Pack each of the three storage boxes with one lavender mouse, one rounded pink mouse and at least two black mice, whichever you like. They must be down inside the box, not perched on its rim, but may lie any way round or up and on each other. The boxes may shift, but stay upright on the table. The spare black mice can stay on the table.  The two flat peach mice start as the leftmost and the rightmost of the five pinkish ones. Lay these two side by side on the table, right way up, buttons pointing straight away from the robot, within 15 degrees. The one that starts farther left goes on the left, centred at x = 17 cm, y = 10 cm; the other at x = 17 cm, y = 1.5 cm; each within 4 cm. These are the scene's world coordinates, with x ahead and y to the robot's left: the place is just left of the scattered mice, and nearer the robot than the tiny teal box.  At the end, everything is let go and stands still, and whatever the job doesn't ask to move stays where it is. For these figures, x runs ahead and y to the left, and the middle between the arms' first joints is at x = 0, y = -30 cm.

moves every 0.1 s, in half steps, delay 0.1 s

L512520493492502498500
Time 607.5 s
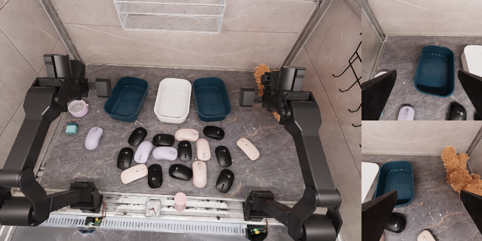C559 R575638364500563578600499500086 L425637373503562578600500496087

L545576474474506491500
L579644438449510488500
L597690393427512489500
L589702350416510498500
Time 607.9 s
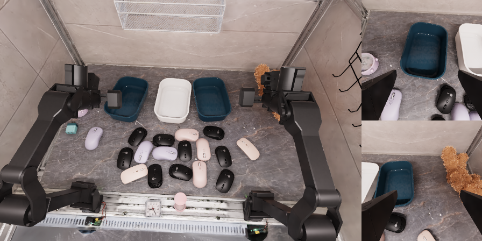C559 R575638364500563578600499500086 L436656364510579561599493492087

L564684323416508508500
L530650320427504517500
L503606348443504521500
L494560404465502518500
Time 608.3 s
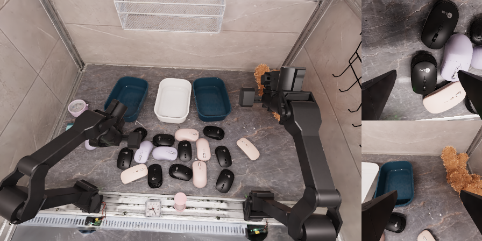C559 R575638364500563578600499500086 L446689330506599512600495492087

L494522462486500509500
L500504494
hold
hold
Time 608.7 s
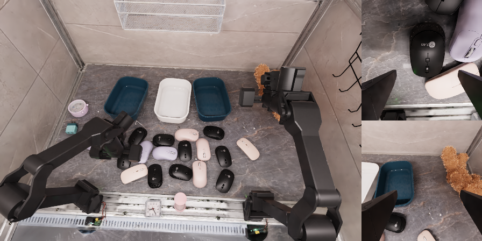C559 R575638364500563578600499500086 L445694322500600501600500491087

hold
R488514503496498502500
R452552506482496509500
R408602502467492516500
R371644484453490516500
R354666457442490511500
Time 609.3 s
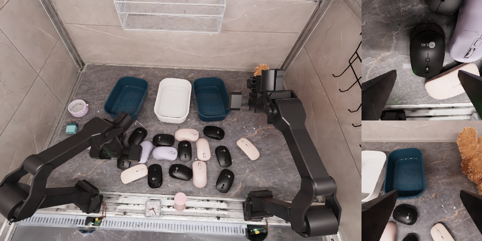C559 R562652364493574567600507504086 L445694322500600501600500491087

R354668427440490503500
R375660404444494493500
R405636396455496486500
R438602409467496484500
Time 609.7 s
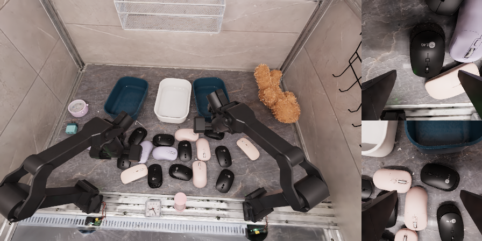C559 R535684348491594533600508506086 L445694322500600501600500491087

R467560441481498487500
R489522476492498494500
R500504496
hold
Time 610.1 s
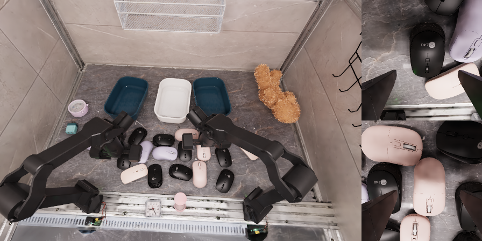C559 R529694338498598521600501506086 L445694322500600501600500491087

hold
hold
R500510502500500500482 L500508498500500500482
R500522504500500498482 L500518496498500500482
R500530502500500498494 L498524498498498500493
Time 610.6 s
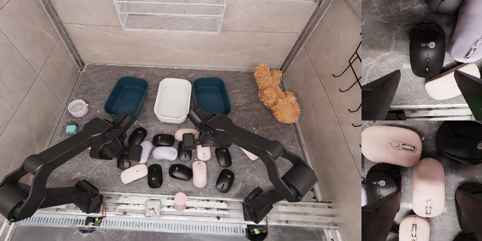C559 R529695338498598521600501507068 L445695322500600501600500491068

R500528500500500500508 L498524500500500500507
R500530500 L500522500
R500528502 L500524498
R500526500 L500524500
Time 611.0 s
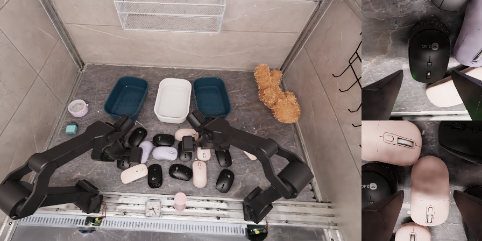C559 R529701338498598521600501507068 L445700321500600501600500492068

R500522500 L500522500
R500514500500500500471 L500520500
R500508500500500500471 L500518498
R500496500500500500484 L500512500500500500471
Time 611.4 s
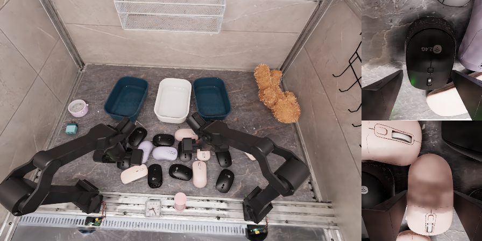C559 R529705338498598521600501507055 L445704321500600501600500492068

R502488498500500500486 L500508500500500500471
R500480500500500500486 L498498498498500500484
R500472500500500500486 L498488498498500500486
R500470500 L500480500500500500486
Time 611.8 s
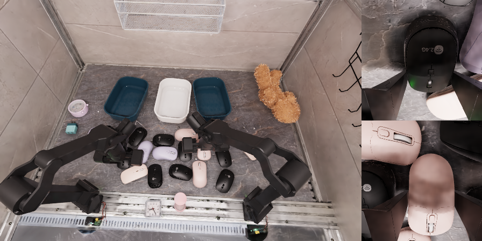C559 R529702338498598520600501507054 L445705322500600501600500492054

R500472500 L500474500502500500486
R500472500 L500474500
R500472500 L500474500
R498472502 L500474500
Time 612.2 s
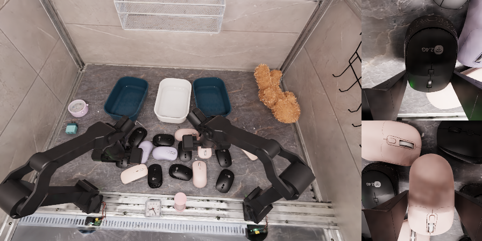C559 R530697338498598520600500507054 L445700321500600501600500492054

R498472502 L500474500
R500472500 L500474500
R500472500 L500474500
R500482500 L500484500
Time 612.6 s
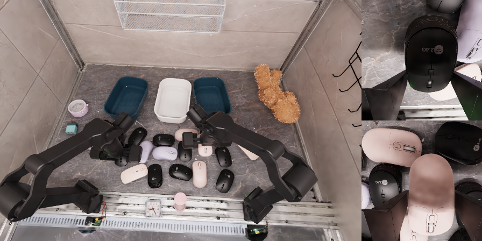C559 R529692338498598520600500507054 L445695321500600501600500492054

R500492500 L500494500
hold
hold
L502498504
L507490518
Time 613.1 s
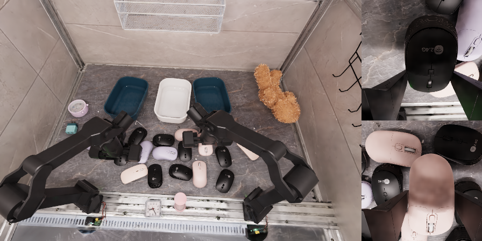C559 R529690338498598520600501507054 L445694321500600501600500492054

L512482535502500498490
L515474553504500498490
L517470571506500498490
L518466587508500498490
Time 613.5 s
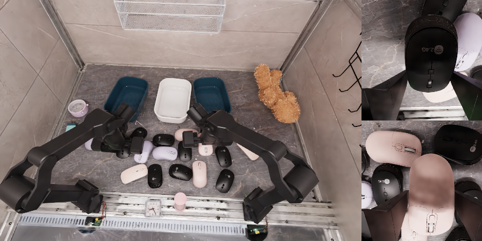C559 R529690338498598520600501507054 L448690330501600503600499492054

L519466599508500498490
L515466609510498498490
L510470620510498500490
L504474626510500500490
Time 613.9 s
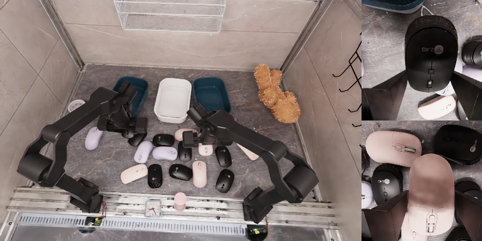C559 R529690338498598520600501507054 L451683350503600509600498493054

L498480628510500500490
L490486629512498499490
L484492625512498499490
L478498619510500502490
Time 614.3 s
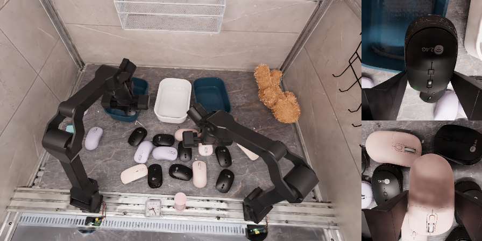C559 R529690338498598520600501507054 L450680376504599516600497494054

L473504609510500502490
L469510598510500502490
L468512584508500502490
L469512572506498502490
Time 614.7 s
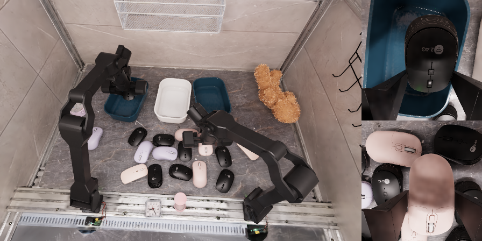C559 R529690338498598520600501507054 L444682397503597522600498494054

L473510557506498502490
L480508539
L487506523
L494504508
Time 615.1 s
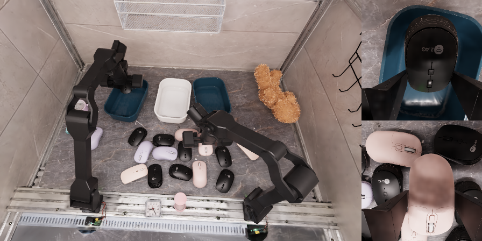C559 R529690338498598520600501507054 L439684407502597526600499495054

L500502502
hold
hold
hold
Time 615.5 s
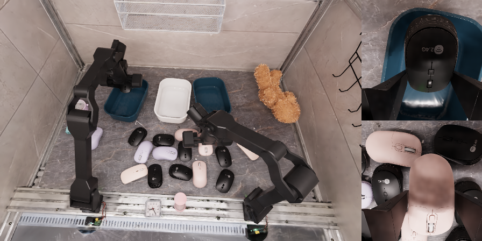C559 R529690338498598520600501507054 L439685408502597526600500495054

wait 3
R494498506
R483494521502494504490
R466486544506488508490
R451478564508484510490
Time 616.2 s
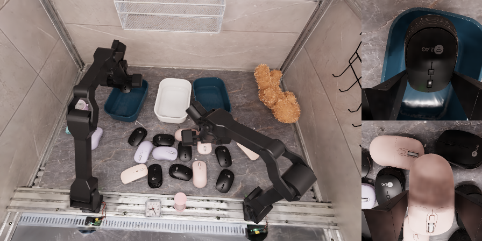C559 R527689341496598522600502509054 L439685408502597525600500495054

R440474583511480512490
R432472597515476513490
R427472612519472515490
R424472620523470515490
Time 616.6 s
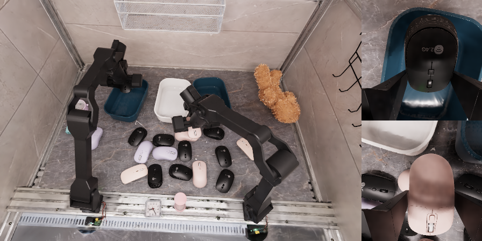C559 R515685358484595528597509524054 L439685408502597525600500495054

R428474624525468515490
R432474625527468513490
R438476623529468511490
R445478617530470509490
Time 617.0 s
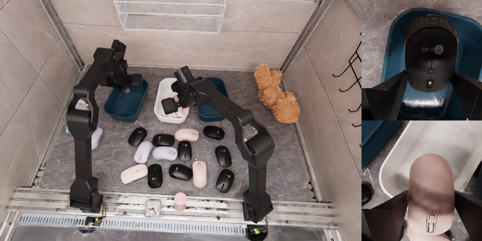C559 R501681383468587538588512546054 L439685408502597525600500495054

R455482608530472509490
R464486596528474507490
R472490579526478505490
R479492563522482501490
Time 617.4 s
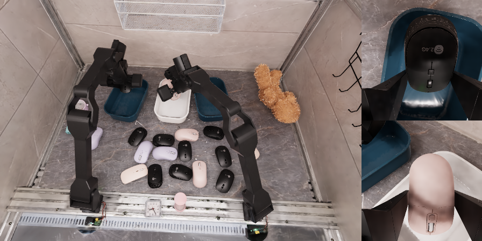C559 R492679404455576546577506564054 L439685408502597526600500495054

R484494547518488501490
R491494528510492502490
R498498510
hold
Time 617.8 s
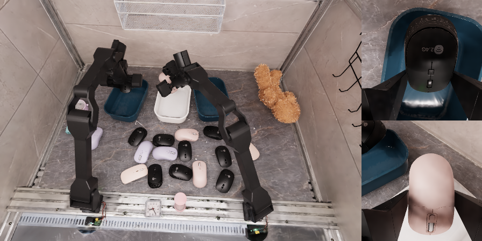C559 R489678412450571550571501570054 L439685408502597526600500495054

hold
hold
hold
R502508502 L500510500
R502520502 L502522500
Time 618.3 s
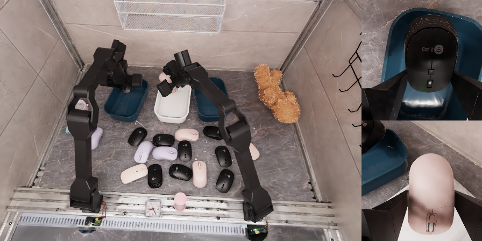C559 R489679412450571550571501570054 L439685408502597525600500495054

R502528502 L500530498
R500528502 L500528500
R498530500 L500526502
R500528502 L500526502
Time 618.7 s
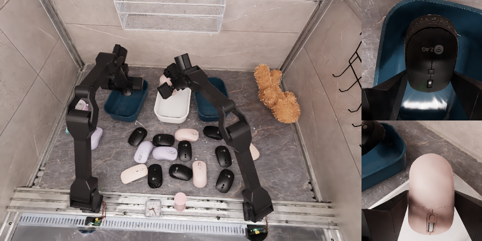C559 R490683412450571550571501570054 L439690408502597525600500495054

R500530502 L500526500
R502530502 L500526500
R502530500 L500528500
R500530500 L500526502
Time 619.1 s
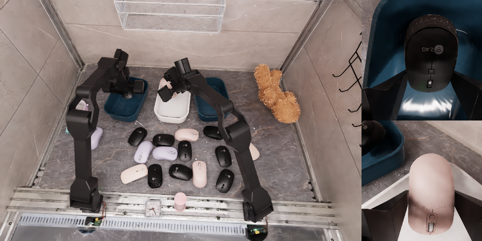C559 R490689412450571550571501570054 L439696408502597525600500495054

R498530500 L500526502
R498526500 L500526500
R500526502 L500526500
R502522502 L500522500
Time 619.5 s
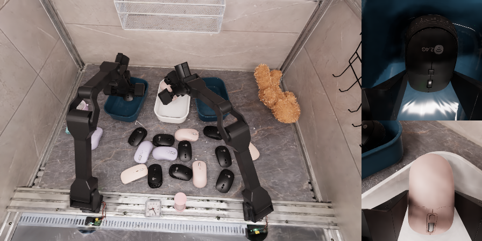C559 R490694412450571550571501570054 L439701408502597525600500495054

R502516500500502498515 L500512502502500502515
R500510500500502500515 L500508500502500502515
R500498500500500500513 L500498500500500500512
R500490500 L500484500
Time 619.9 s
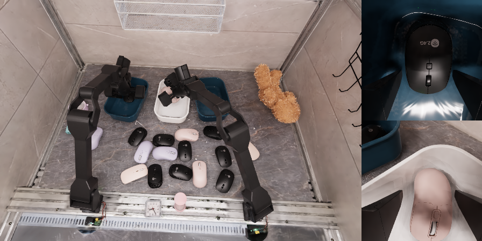C559 R490696412451571550571500570070 L439703408501597526600500495070

R502478500 L500476500
R500476500 L500474498
R500476500 L500470500
R500474500 L500472500
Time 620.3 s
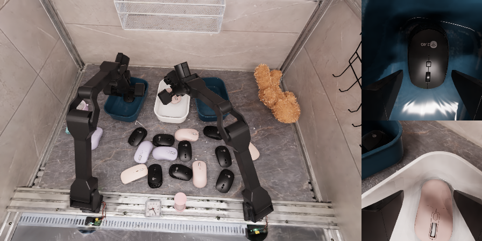C559 R490693412450571550571501570068 L439699408501597526600500495068

R500474498 L500472500
R500474498 L500472500
R502476500 L500472500
R502476500 L500472498
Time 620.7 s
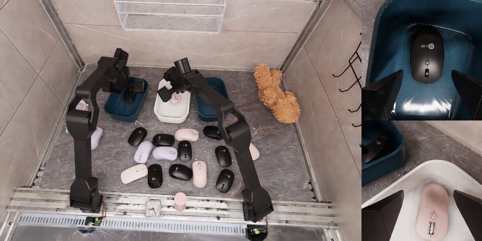C559 R490687412450571550571501570068 L439694408501597526600500495068

R500476500 L500472500500500500508
R500476500 L500472500500500500508
R500476500 L500472500500500500505
R500476498 L500474498
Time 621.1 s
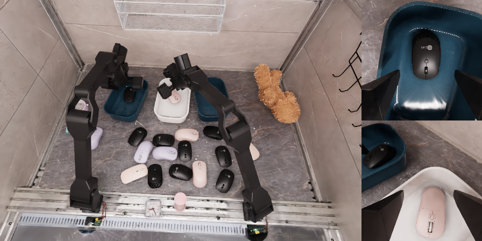C559 R489682412450571550571500570068 L439688408501597526600500495077

R500486498 L500484500
L500496500
hold
hold
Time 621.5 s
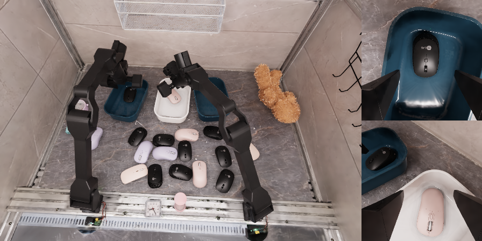C559 R490680412450571550571501570068 L439685408501597526600500495077

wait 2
L496500498
L488498491
L473496479
L461492470500502502500
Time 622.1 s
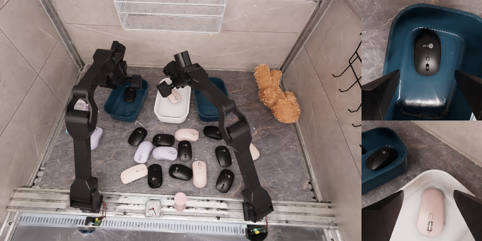C559 R490680412450571550571501570068 L437685407501597525600500495077

L450494460498504502500
L444496449
L439498437498502500500
L439502427496504502500
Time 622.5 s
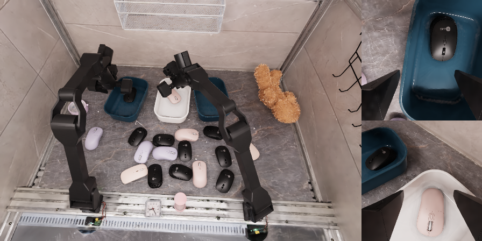C559 R490680412450571550571501570068 L427684398501597524600501493077

L440506419496504502500
L444510413498504500500
L448516408498504500500
L455522404
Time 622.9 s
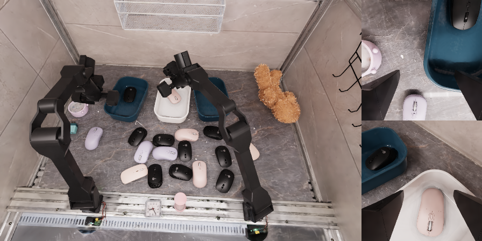C559 R490680412450571550571501570068 L415685381501598522600501491077

L464524406498504500500
L472526409
L478528417498504500500
L485528427
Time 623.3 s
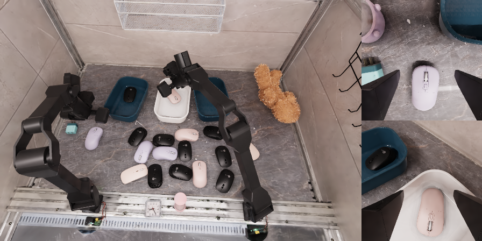C559 R490680412450571550571501570068 L408689362502598521599500488077

L491524440
L494518456500502500500
L495510474
L498504490
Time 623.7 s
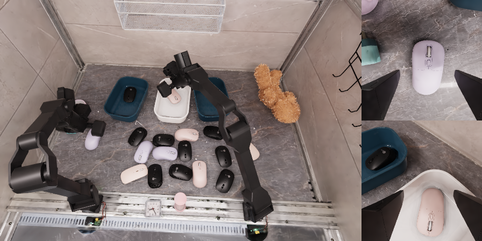C559 R490680412450571550571501570068 L406693351502598521599500487077

hold
hold
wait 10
R502500494496502500500
R499508474488506499500
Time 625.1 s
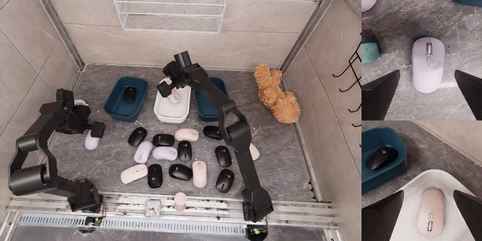C559 R490680412451571550571501570068 L406694351502598521599500487077

R498512448478512499500
R498516420466518498500
R503520398458524496500
R512520379454530492500
